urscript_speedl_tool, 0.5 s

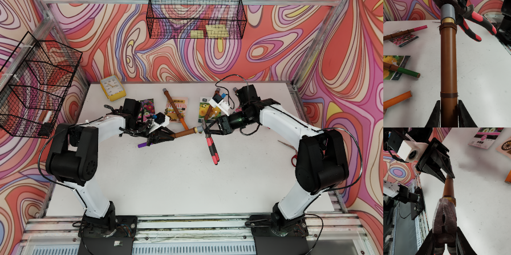R 66 664 445, -89 46 -7, 31 69 65, 25. L -76 726 458, 93 38 -1, -1 1 -100, 19. Camera 854, 1 82 57, 100 -1 0

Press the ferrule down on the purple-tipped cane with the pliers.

speedl(in_tool([0.000, -0.002, 0.014, 0.00, 0.00, 0.00]), a=5) # right
rq_move(255) # right
speedl(in_tool([0.009, 0.005, 0.001, -0.01, 0.03, 0.00]), a=5) # left
rq_move(255) # left
